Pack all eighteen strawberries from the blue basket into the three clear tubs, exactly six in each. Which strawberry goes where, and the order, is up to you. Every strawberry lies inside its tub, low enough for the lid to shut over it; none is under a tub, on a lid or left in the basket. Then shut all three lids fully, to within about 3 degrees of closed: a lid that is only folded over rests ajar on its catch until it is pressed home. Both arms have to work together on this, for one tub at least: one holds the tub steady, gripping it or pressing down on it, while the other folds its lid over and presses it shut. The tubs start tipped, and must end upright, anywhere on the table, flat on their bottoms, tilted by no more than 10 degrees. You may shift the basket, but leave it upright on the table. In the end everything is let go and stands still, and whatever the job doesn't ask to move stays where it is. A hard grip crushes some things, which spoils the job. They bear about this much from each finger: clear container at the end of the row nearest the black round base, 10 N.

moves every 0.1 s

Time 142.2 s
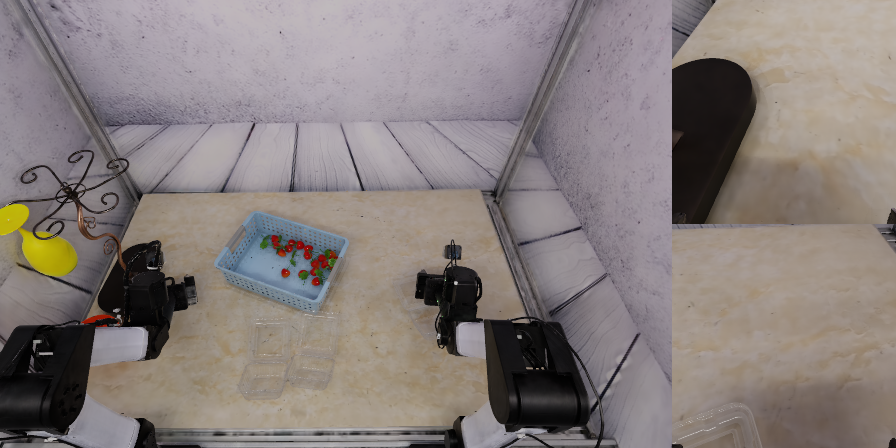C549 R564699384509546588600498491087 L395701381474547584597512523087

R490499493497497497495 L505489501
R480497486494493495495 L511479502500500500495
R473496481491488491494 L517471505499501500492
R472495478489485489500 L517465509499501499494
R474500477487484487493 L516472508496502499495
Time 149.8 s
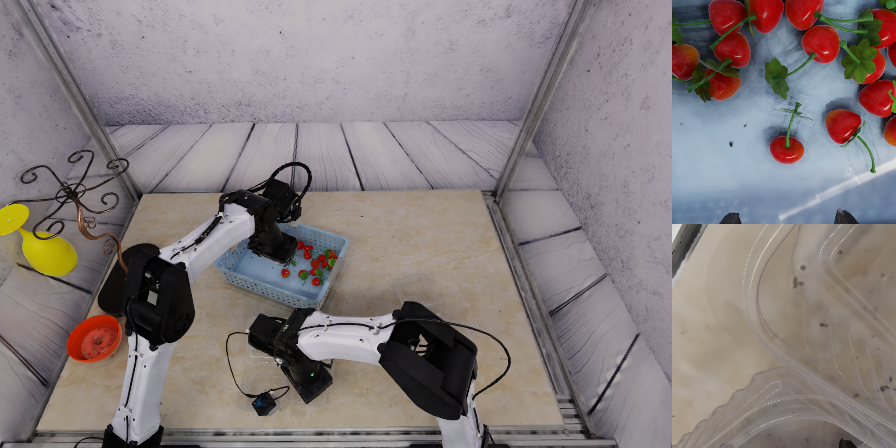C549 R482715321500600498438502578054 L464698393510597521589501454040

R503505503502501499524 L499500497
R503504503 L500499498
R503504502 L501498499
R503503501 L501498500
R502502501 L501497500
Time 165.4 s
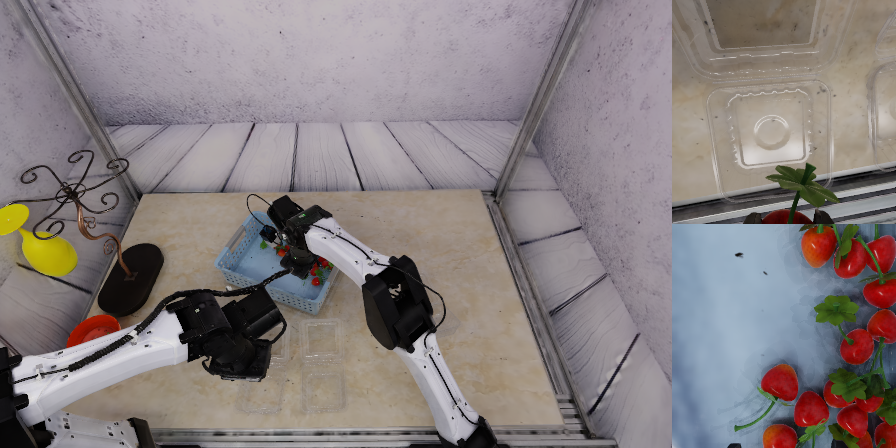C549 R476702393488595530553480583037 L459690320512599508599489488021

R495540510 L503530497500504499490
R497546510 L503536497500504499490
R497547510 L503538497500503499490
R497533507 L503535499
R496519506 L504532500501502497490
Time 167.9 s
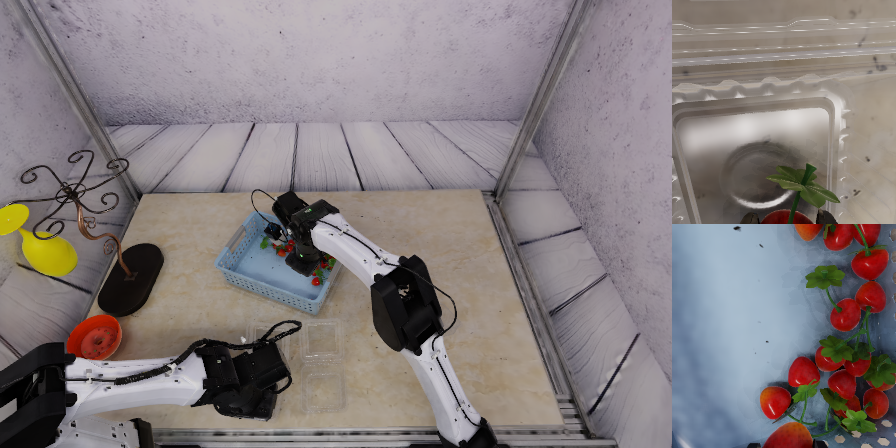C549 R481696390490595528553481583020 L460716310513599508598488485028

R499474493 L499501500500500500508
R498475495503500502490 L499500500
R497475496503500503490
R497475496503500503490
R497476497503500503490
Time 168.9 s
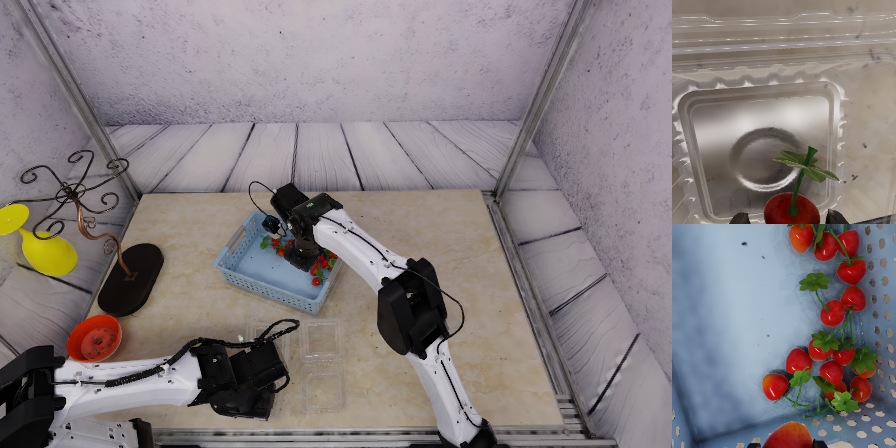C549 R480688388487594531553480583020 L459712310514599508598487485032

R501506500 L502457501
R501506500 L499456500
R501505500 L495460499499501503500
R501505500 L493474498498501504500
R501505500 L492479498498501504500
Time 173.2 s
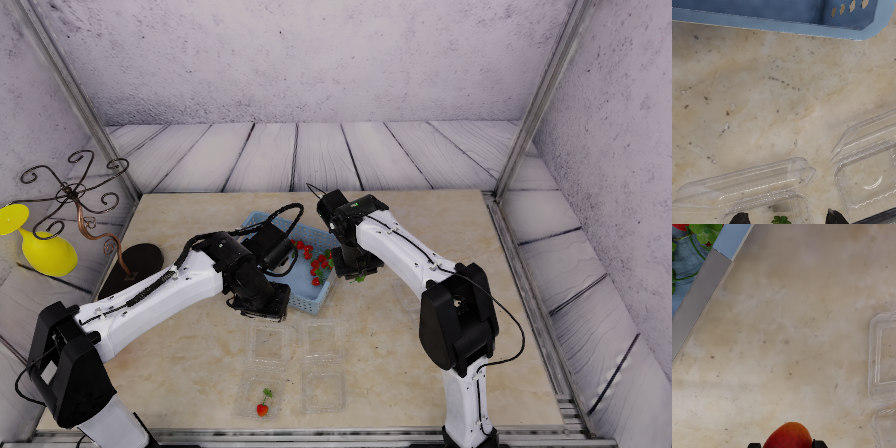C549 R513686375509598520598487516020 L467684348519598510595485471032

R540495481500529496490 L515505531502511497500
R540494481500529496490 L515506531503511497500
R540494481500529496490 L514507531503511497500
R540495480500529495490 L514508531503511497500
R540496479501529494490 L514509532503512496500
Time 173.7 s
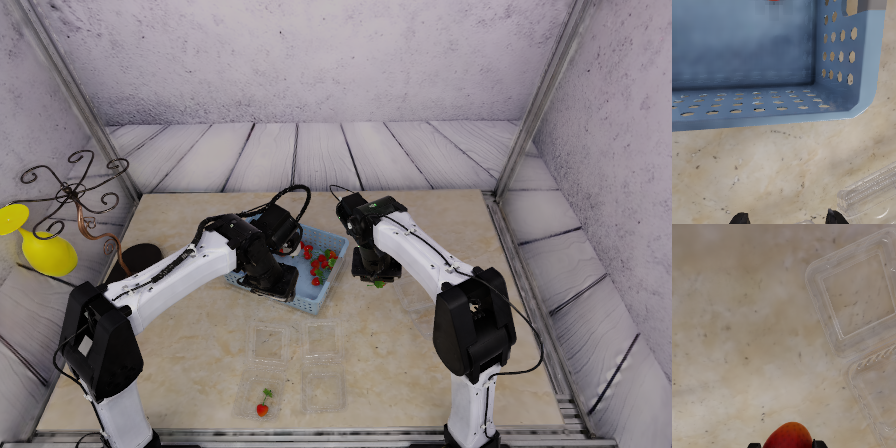C549 R525686371517598515597486483020 L471685361522597511591484461032

R539496479501529494490 L514511532503512496500
R539496479501529493490 L514513532503512497500
R540495480501529493490 L515514531503512497500
R540496479501529493490 L515515531503513497500
R540497478501529493490 L514517530503513497500
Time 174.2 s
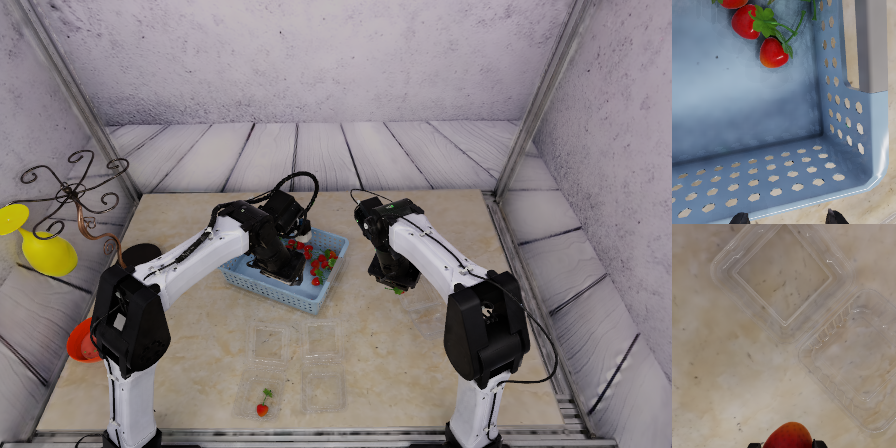C549 R537687366524597508585483451020 L474689373525596512585484449032

R538496478501527492490 L513518528503512497500
R534496479501524492490 L513518524503510497500
R529496481501520493490 L512517519502509497500
R527496482500516493490 L511515516502506497500
R525495483500512494490 L510513514501504497500
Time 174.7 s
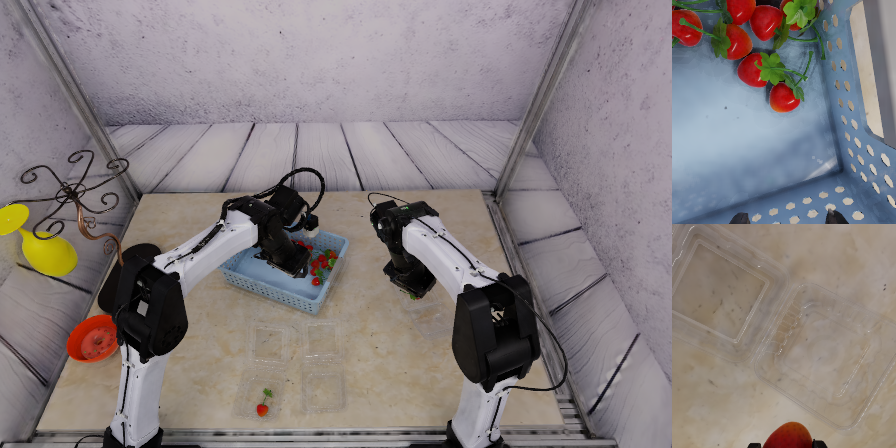C549 R545688363529596503569482430020 L476693381527595512579485441032

R523495484499508494490 L509512511500503497500
R521495484499506495490 L509512511500502497500
R519495485499505495490 L508513509
R519496484498505495490 L508513509
R519496485499505495490 L508513509
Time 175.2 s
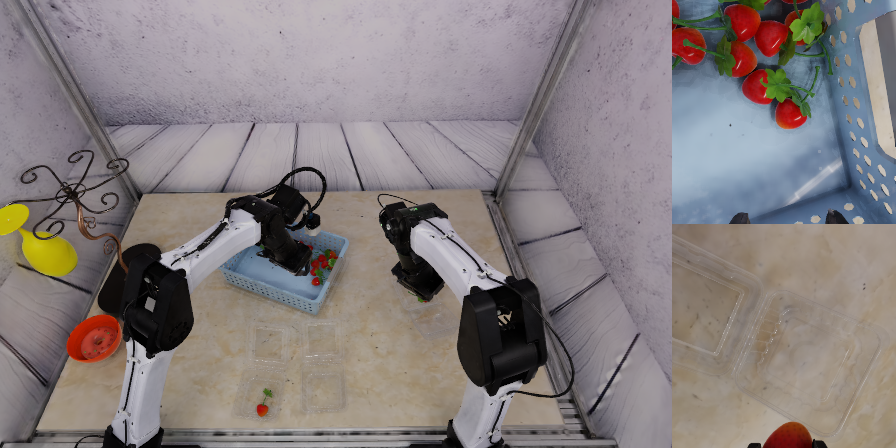C549 R549688361530595502564481425020 L477695384528595512578485440032

R516496486499504495490 L507511508
R514495488499503495490 L507509505
R511495490499502495490 L506508504
R511495490499501495490 L507507503
R511495490499501495490 L506508503
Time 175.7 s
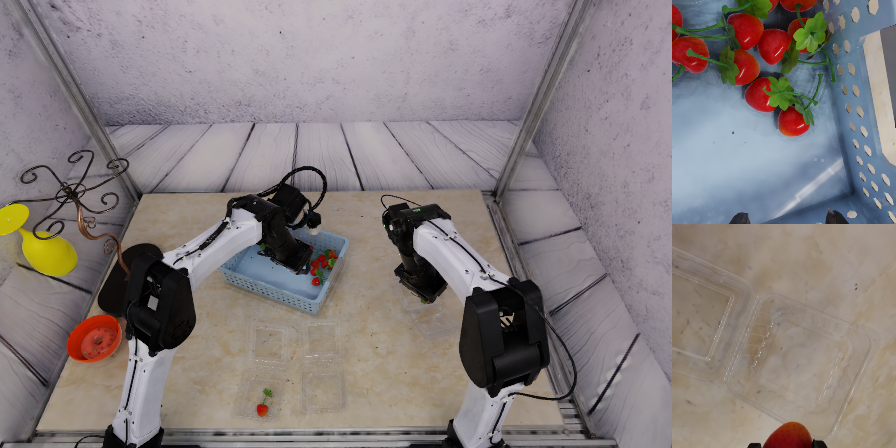C549 R550688361530595501562481424020 L477696385528595513578485440032

R510495490499501495490 L506509502
R509496491499501496490 L505508502
R507497492498501497490 L504505501
R504499495 L502502501
R502500497
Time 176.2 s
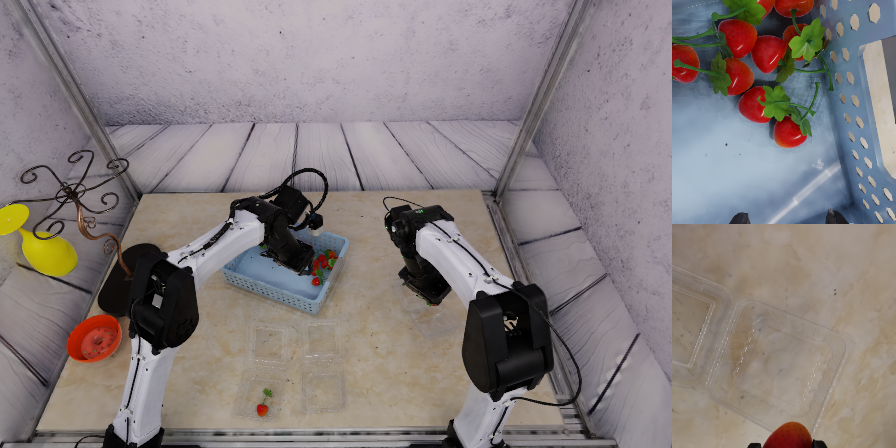C549 R553686358534594500560478423020 L479698386530595512578483439032

hold
hold
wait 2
R508508502 L506513504499495496509
R517515504 L513525509499490492509
R523522507 L516537509498489492506
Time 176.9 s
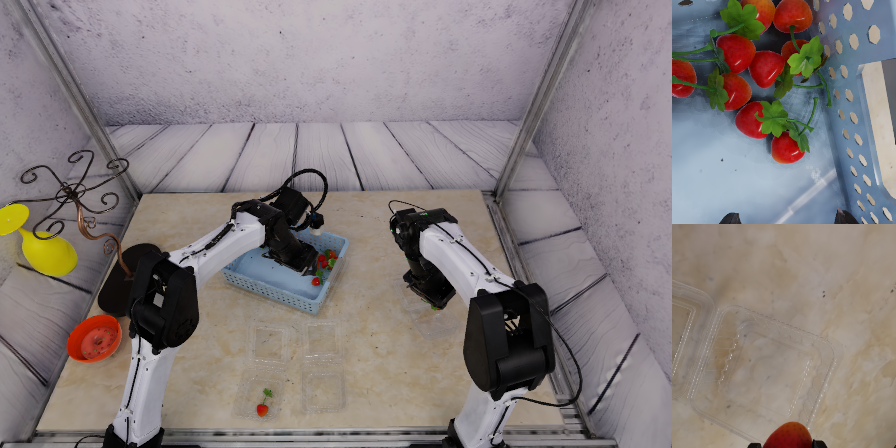C549 R557689357535594496558475423020 L481701387533593514579480442041

R523523511503498501490 L517544507497489493500
R516526514504496501490 L516539505499492495500
R510529515505496501490 L515531503500495496500
R504529515505496501490 L512516502501497497500
R500529514504497501490 L510508500501498497500
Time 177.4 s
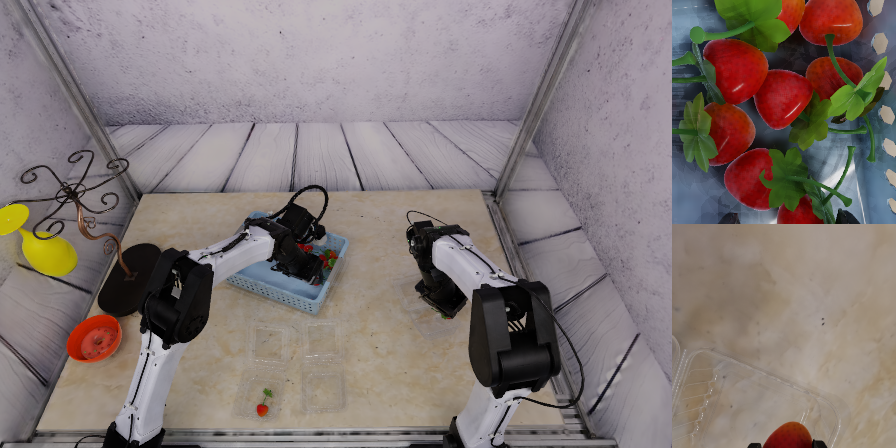C549 R563699357534594496559476423020 L484714390536592515582476448041

R499528511504497501490 L506504498
R499528509503497501490 L504503496
R500526505502498500490 L503503495
R501522505 L502503494
R501520502 L502502494498499500469
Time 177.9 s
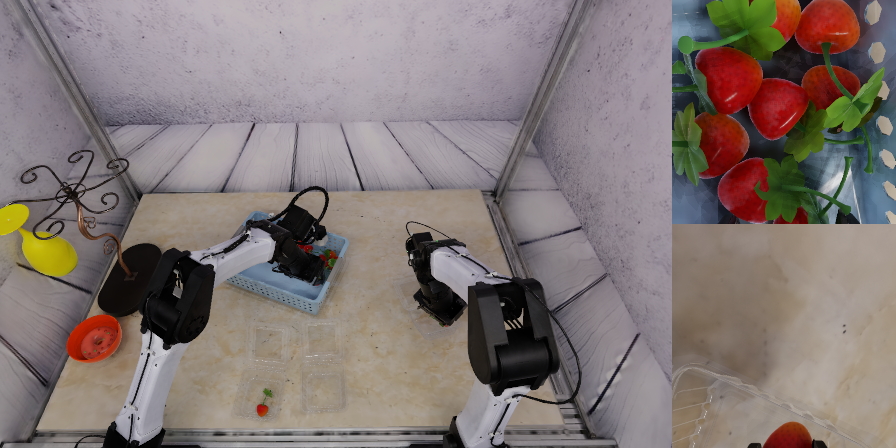C549 R563707356534594498559477423020 L485715390537592515582475449034

R502518500 L501500496499500500469
R502515497 L501498499500500500483
R503512497 L500498500500500500488
R503509496503498501490 L497491500500500500488
R503505496503498501490 L495485499500500500488
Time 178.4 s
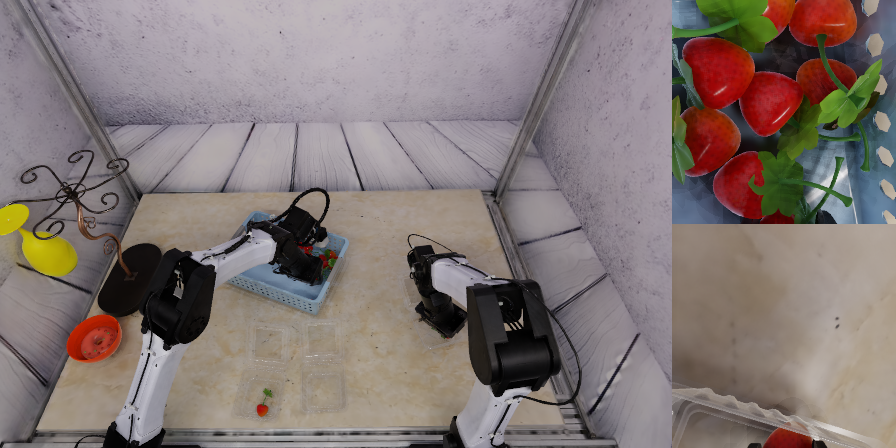C549 R565713351535594496559475423020 L485715389537592514582475449023

R502501501504498501490 L492474498
R500500506504498501490 L491463497
R499500507503498501490 L488449495
R499500507503498501490 L487438495503500499490
R499500506 L487438497504500498490
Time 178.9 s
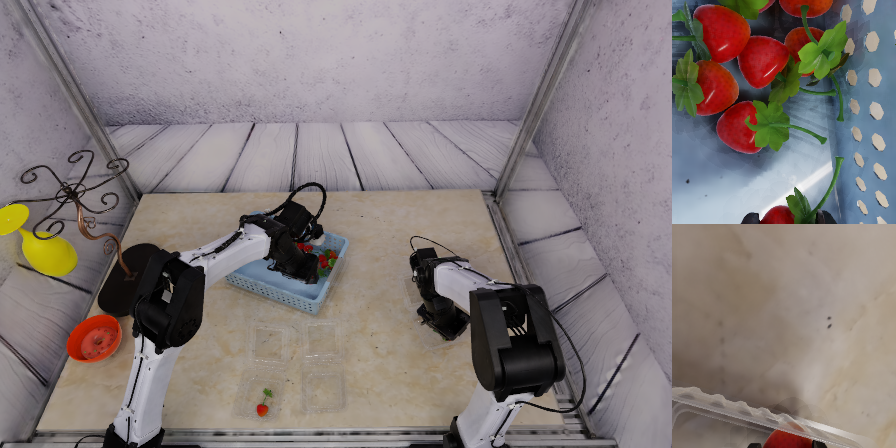C549 R565713351534594498560476423020 L483706385536592512583474450023

R499500506 L487439495504500499490
R499500505 L485443491
R499500503 L486454491
R499500501501500500514 L489466494
R499500500500500500513 L491477498
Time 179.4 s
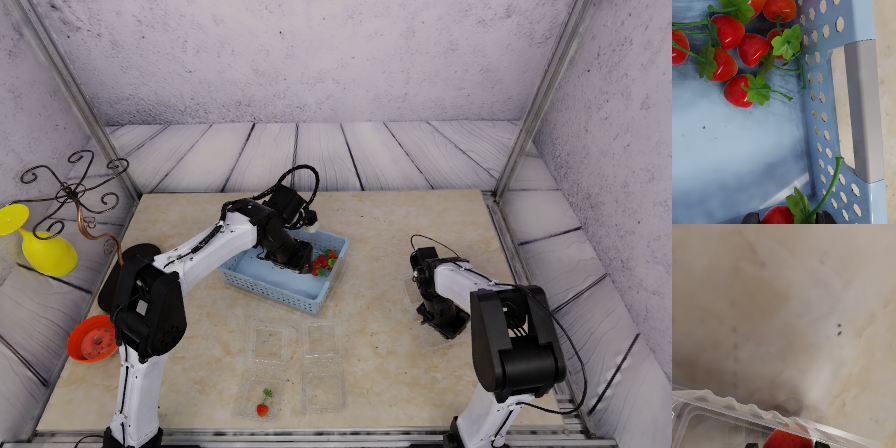C549 R565713352534594500561478424027 L480692382537592513583474451023

R499500500500500500510 L493484501
L494485503503501500490
L495485504503501499490
L495484505504501499490
L496485505504501499490
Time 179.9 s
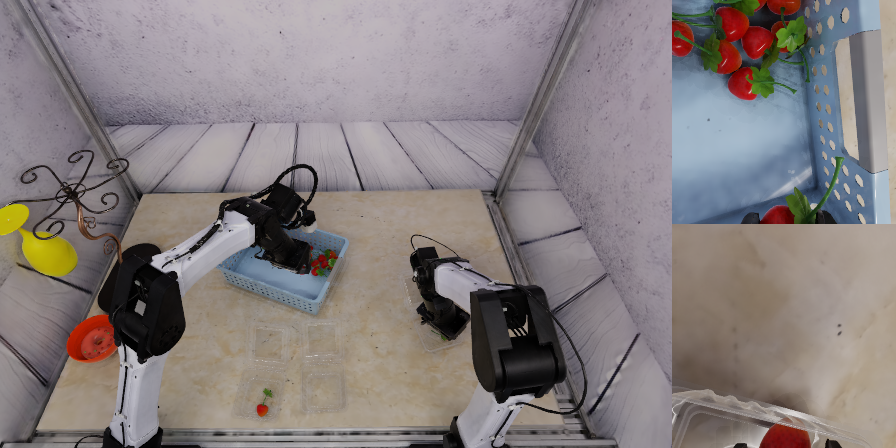C549 R565713352534594500561478424031 L479692382536592513583474450023

L498486503503501499490
R500493500 L500491501
R500486500 L500497500
R499475500 L500502499
R498466501 L500504499
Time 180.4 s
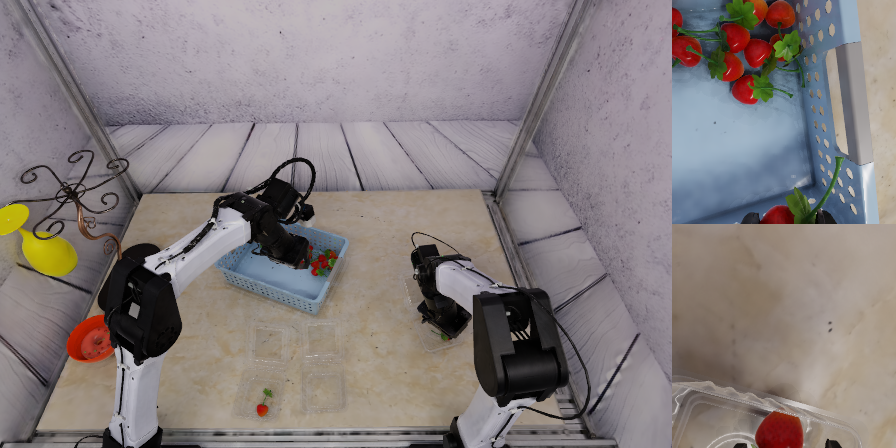C549 R565709352534594501561479423031 L479688383537592515582475449023

R493459502 L500503500
R489457499 L500503500
R487461497497500500500 L500503500
R485467495496501500500 L500503500
R486474493496502500500 L500503500
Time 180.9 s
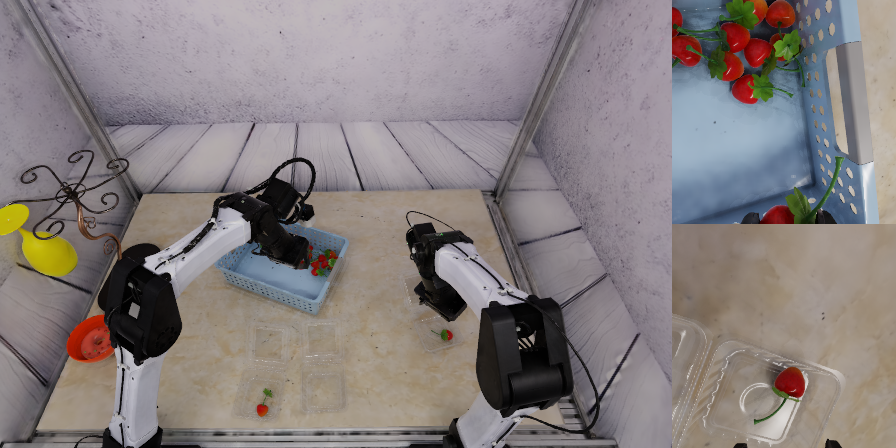C549 R561695355534594503562481424031 L479688383537592515582475449023

R486479494496502500500 L500503500
R488484494496502500500 L500503500
R489487495496502500500 L500503500
R491491496496501500500 L500503500
R492494496496501500500 L500503500
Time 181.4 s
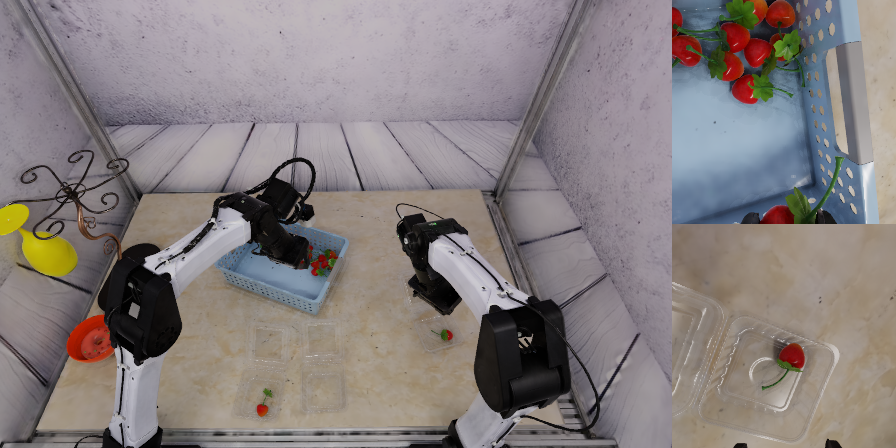C549 R557688355534594503561480423031 L479688383537592515582475449023

R493496497496501500500 L500503500
R492496498497501500500 L500503500
R491496499497501500500 L500503500
R492496500497501500500 L500503500
R494498500497501500500 L500503500
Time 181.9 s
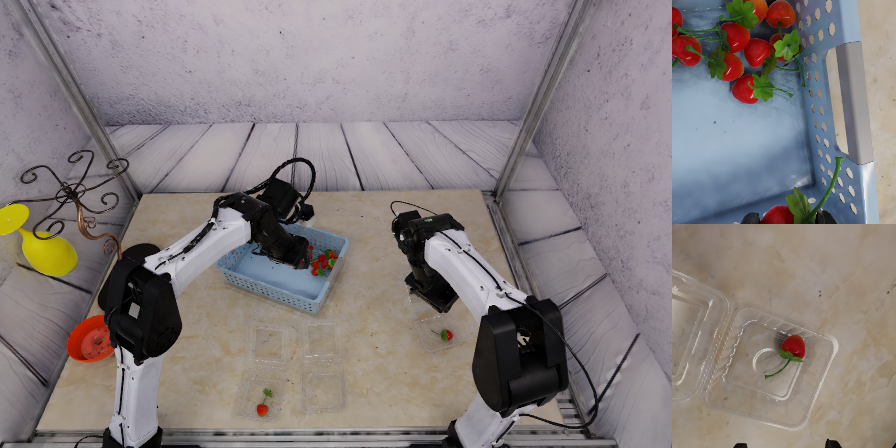C549 R555685355534594503561480423031 L479688383537592515582475449023

R496501499497501500500 L500503500
R497502498497501500500 L500503500
R497502499497501500500 L500502500
R496502499497500500500 L500502500
R497502499 L500502500
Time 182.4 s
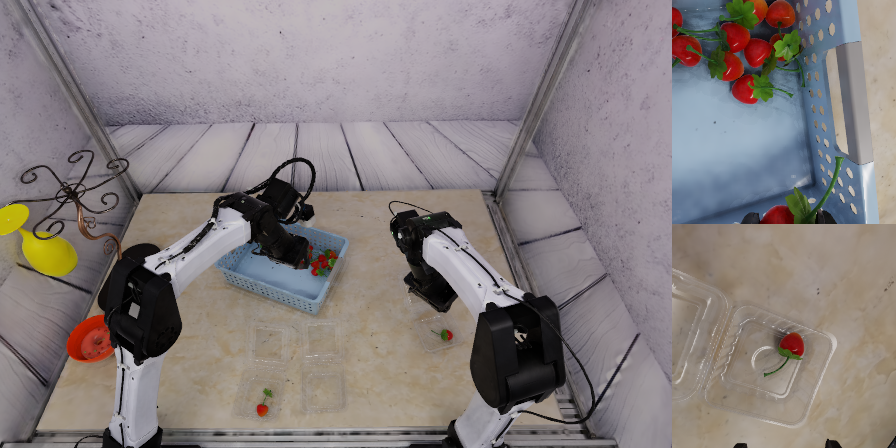C549 R555686354535594501560478423031 L479688383537592515582475449023

R498501499 L500502500
L500502500
L500502500
L500502500
hold
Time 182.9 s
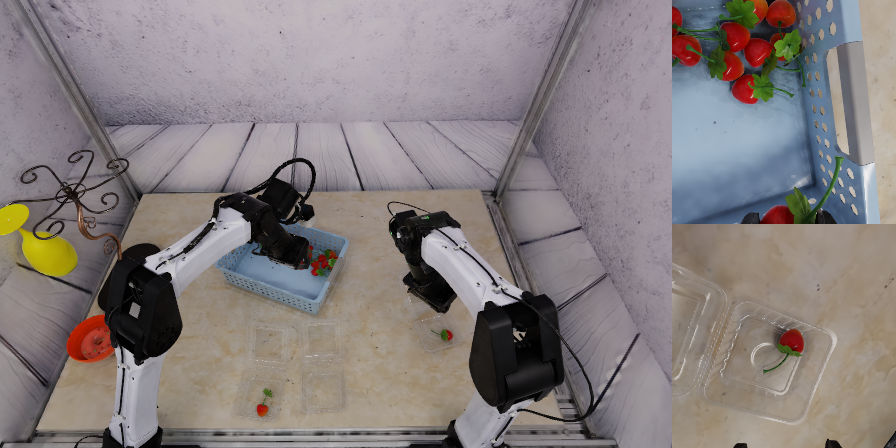C549 R554686354534594500561478424031 L479688383537592515582475449023

hold
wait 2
R488498507501498501500 L496500487498495502490
R477497514502496501500 L493500474495491504490
R467496519504491503500 L490497463493485506490
R464497519505488504500 L491483460494482506490
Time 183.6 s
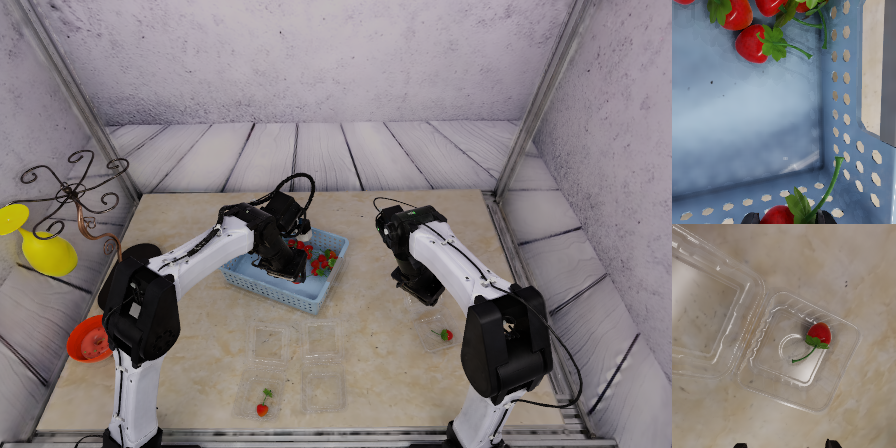C549 R547685358533594504565480427031 L476694375530595509588476458023

R465498519506487504500 L491475459496480506490
R464498523507485505500 L487477459496478507490
R463500526508484505500 L484483457495477509490
R462501527509484506500 L482487457495477510490
R462501527509484506500 L482488457496477511490
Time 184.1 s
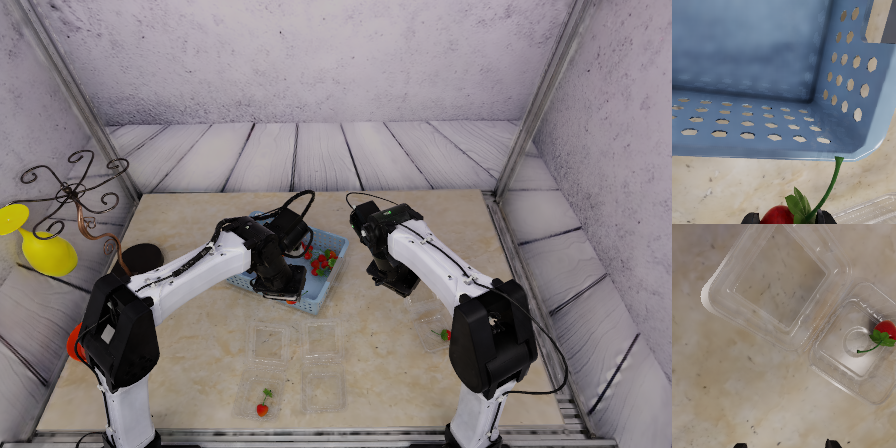C549 R534685365526595516578489439031 L474691360519598508597483481023

R460501528509485506500 L481488457497477511490
R460501529510485506500 L480487457499478512490
R459502529510485506500 L479488457500479512490
R459503529510485506500 L479488457502480512490
R459502530510485506500 L478488458503481512490
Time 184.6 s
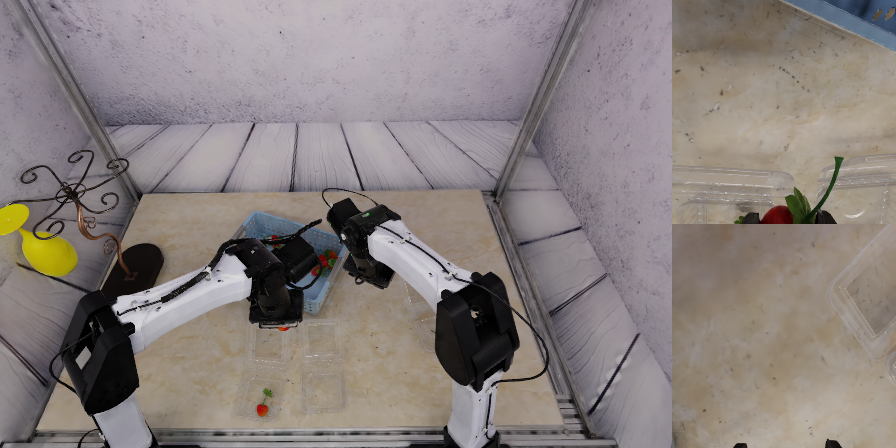C549 R520686373517595527588498452031 L471690343504600508600496502023

R458502530511486506496 L477488459505482512490
R458502530511486506500 L476488460506483512490
R457501530511486506500 L475489460508484511490
R457501531511486507500 L475489460509485511490
R456500531512487507500 L475489461510487510490
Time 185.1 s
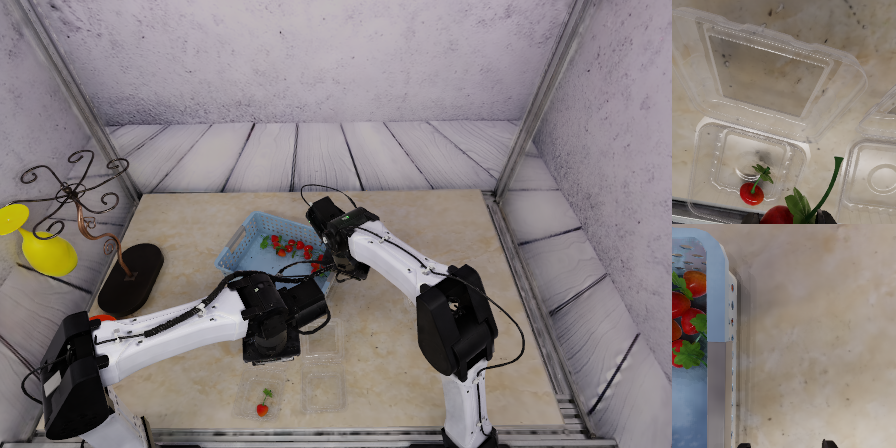C549 R506689382507593537594506467028 L467690327490599514598507516023

R456500530512487507500 L475488462512489510490
R455500530512487507500 L474488463513492509490
R455499531513487507500 L474488463513494508490
R455499531513487507500 L476489475510495506490
R455498531513487507500 L479489486508495504490
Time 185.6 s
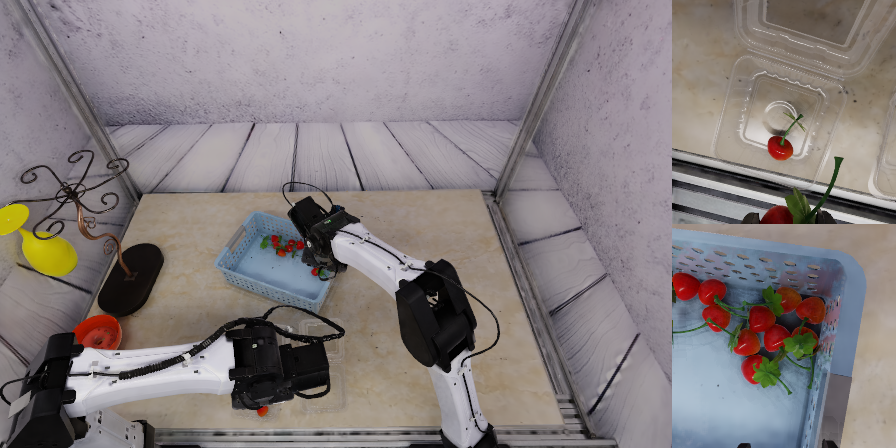C549 R492692390497589546597514481028 L464689311484596524597512520023

R454498531513487507500 L482490497506495503490
R454498531513488507500 L484490500504497503490
R465496523511491506500 L485491500503498503490
R468496522511491505500 L486491500503499504490
R470494521511492505500 L486491500503499504490
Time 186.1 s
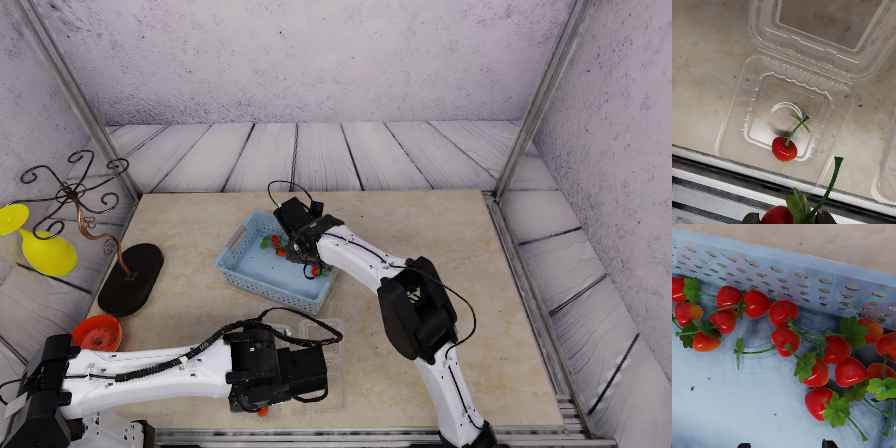C549 R480694397488585552598519493028 L462689311483595525596511524023

R469494522511492505500 L486491500503500504490
R474495517509494505500 L488492500502500503490
R477495515507495504500 L491494500
R479494514507495504500 L495498500
R479493515507496504500 L498500500
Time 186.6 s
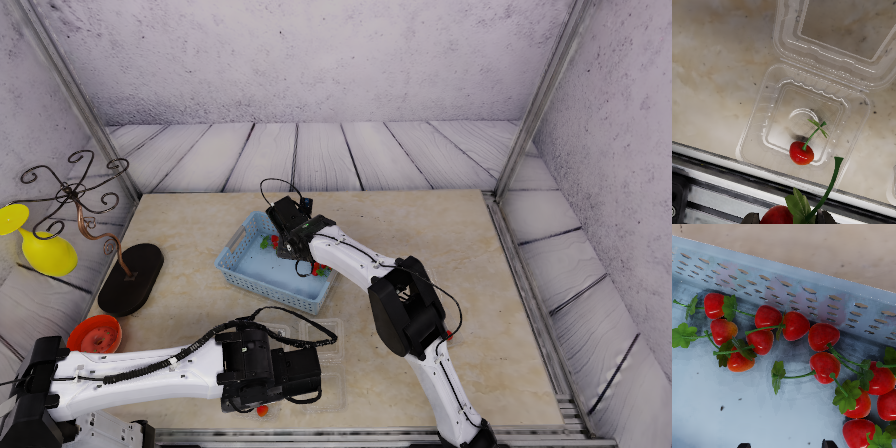C549 R474695401484582556598521498028 L459686311480594527596513525023

R481496512506496503500
R481496512506496503500
R482496511505496503500
R483496511505497503500
R484495510505497503500
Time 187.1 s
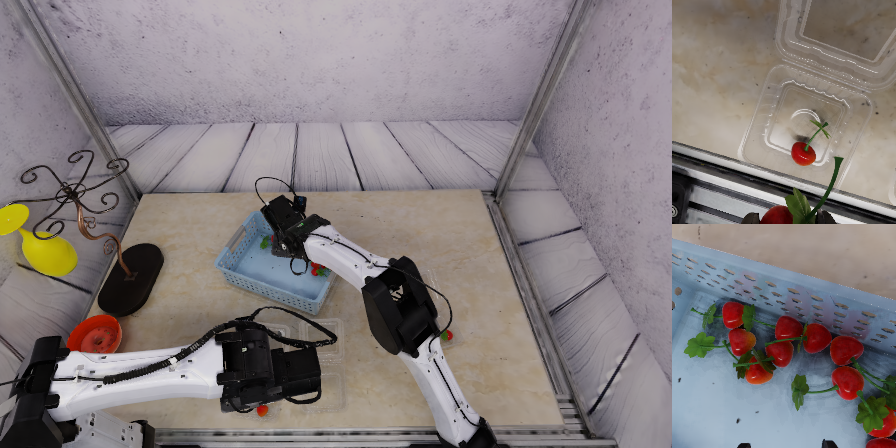C549 R470695404482580557598522501028 L459686311480594527596513525023

R488496508505497503500
R490497506504497502500
R491496506504498502500
R491496506504498502500
R491496506504498503500
R492496506504498502500
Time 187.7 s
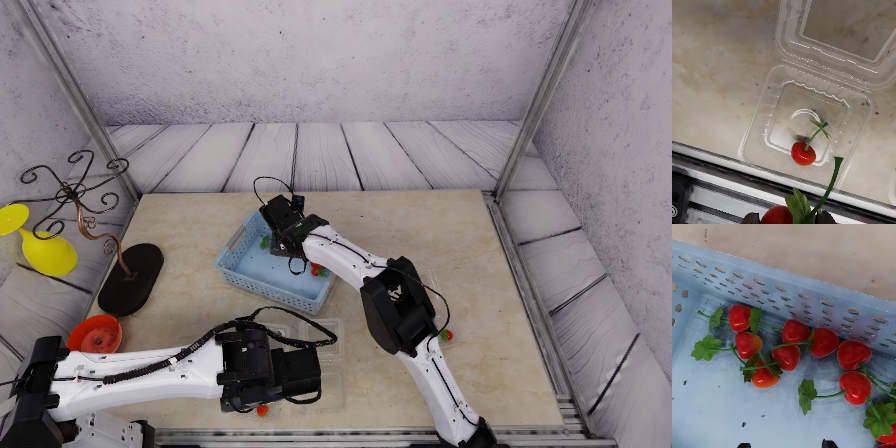C549 R469695404481579558597522502028 L459686311480594527596513525023

R493497505503498502500
R494498504502498502500
R496498502
R498497502
R499498501
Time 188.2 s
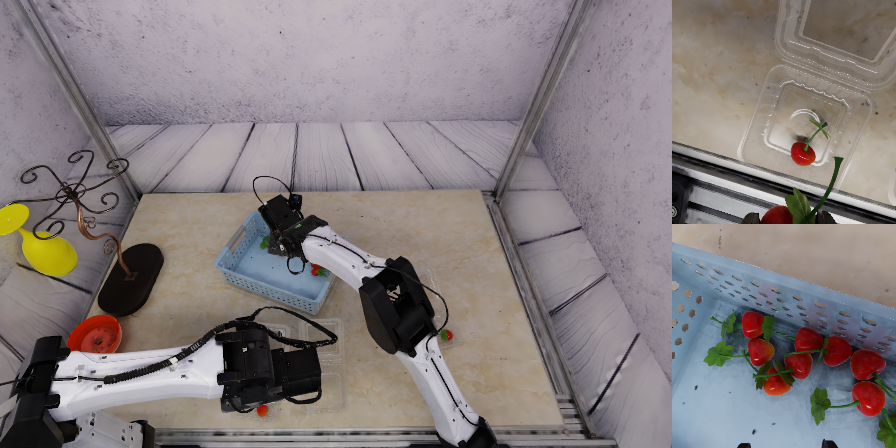C549 R467695405478578559597524504028 L459686311480594527596513525023

hold
hold
hold
R504511500500507497500 L494511500497501496490
R506524500501512495500 L489522500494501492490
R508535501501518493505 L485530499491501488490
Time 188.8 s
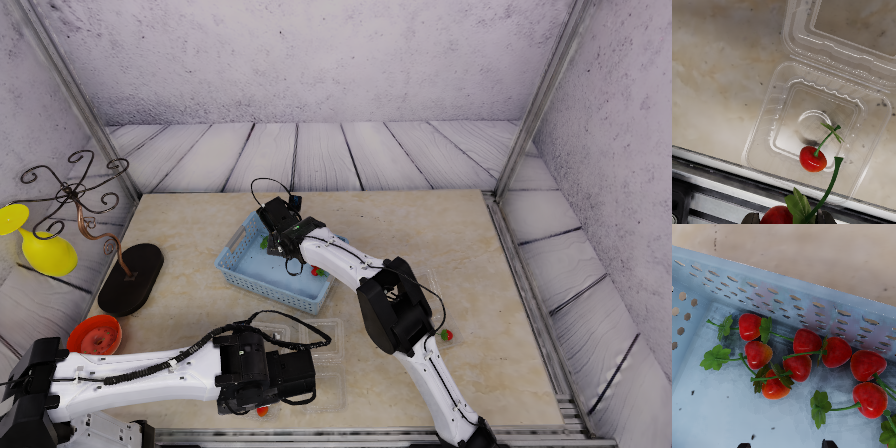C549 R467697405482578560597523500029 L455692311480595524596514525023

R509543502502520491505 L490529500491502484490
R509540506502517493500 L499530499493503483490
R510534510502513495500 L504532499494504484490
R510524512502509498500 L509531500497504488490
R507517514503506499500 L511529502498503490490
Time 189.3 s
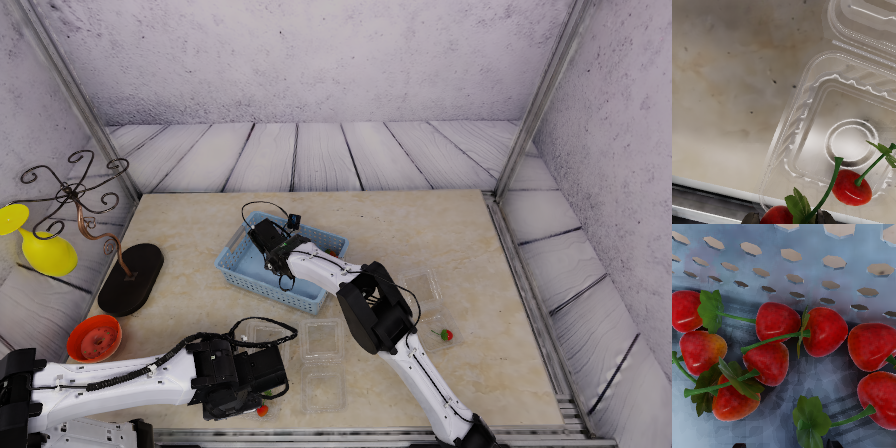C549 R467713406494579561598516489032 L450705310491598516597505523023

R506509511503505499500 L513524503500503492490
R506504509503505499500 L512522503500501493490
R508500507502504499500 L510514503500501495490
R509500505502504499500 L508506503500500495490
R509500505501504499500 L507501503500500496490
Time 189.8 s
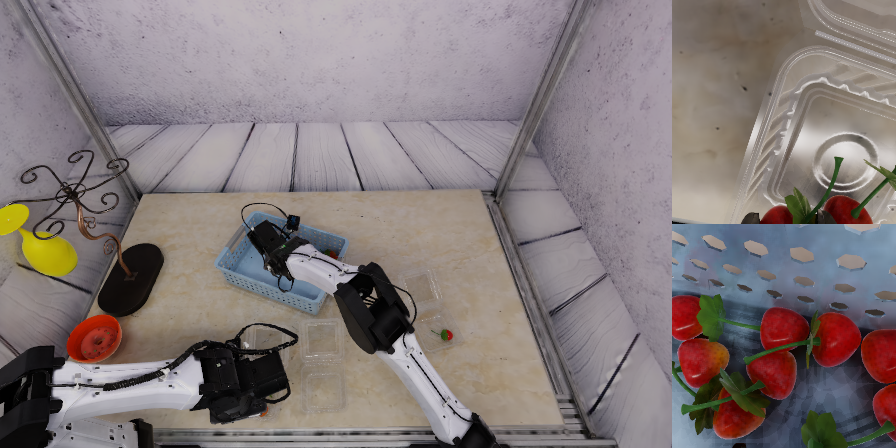C549 R466714407494578562598517488032 L452712311496599517598500522023

R510501504501504499500 L504500501
R509501503501504498467 L502500501500500498514
R507502502500503499467 L501500500499500498509
R504502500500502499488 L501500500499500499506
R502503498
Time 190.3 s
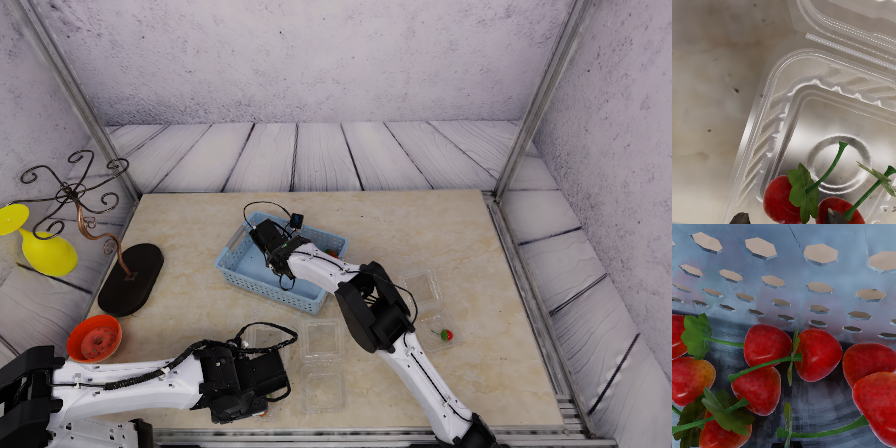C549 R468714409497577564597516485000 L452712311497599516598499522032

R501503498
R501503498
R501503498
R501503498
R501503498
R501496495 L500492501
R502489493 L500485501
R503478490 L501474501
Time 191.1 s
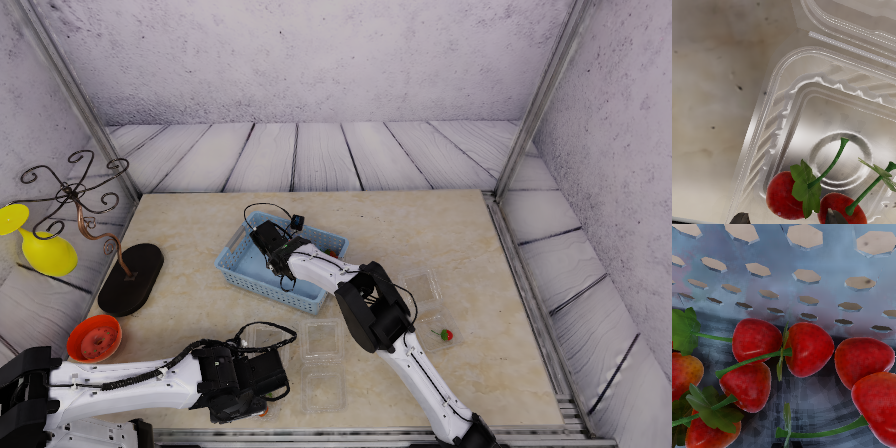C549 R469716408498578562598514484000 L452710311498599516598499522032

R504465488 L502465501
R507444485 L503453501
R508426482503499502500 L501445500
R508416481504499503500 L499447499
R508416480504499503500 L497453498499500504500
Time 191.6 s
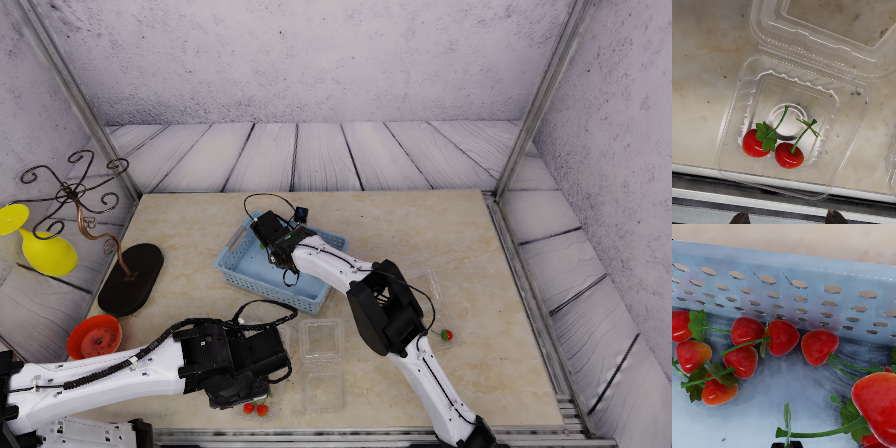C549 R473700403499578562598514484000 L457692313502598517597494522032

R506441483502499502500 L492472496499500505500
R504466488 L491486495499500505500
R501482492 L491496496499500505500
R499485495 L495497498500500503500
R497484497 L498497499
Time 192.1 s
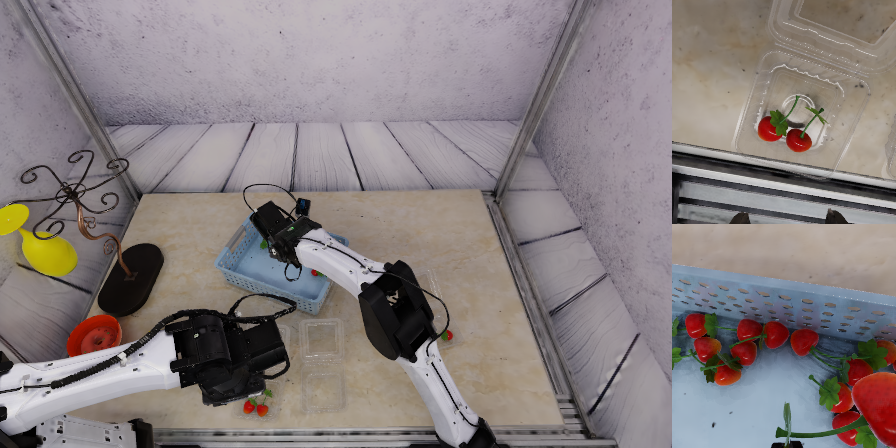C549 R475693400500579561598513484000 L455687312499599516597498522032

R496483497502499502500 L499497499
R496483498503499503500 L500497500
R496483499503500503500 L501497501
R497484500503500503500 L501498502
R499490502 L500499502
